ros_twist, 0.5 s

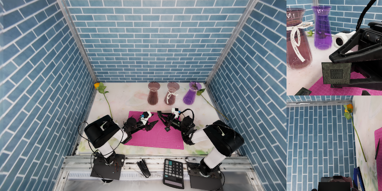R 282 -19 156, 47 88 -1, -3 0 -100, 35. L 259 27 152, 57 -82 -3, -82 -57 1, 55. Camera -149 59 887, 63 7 -77, 10 -99 0

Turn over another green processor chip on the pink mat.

right_twist: {linear: {x: 0.001, y: -0.001, z: 0.000}, angular: {x: 0.00, y: 0.00, z: 0.01}}
right_gripper: {position: 0.000}
left_twist: {linear: {x: 0.010, y: -0.013, z: -0.005}, angular: {x: 0.01, y: 0.03, z: 0.00}}
left_gripper: {position: 0.056}
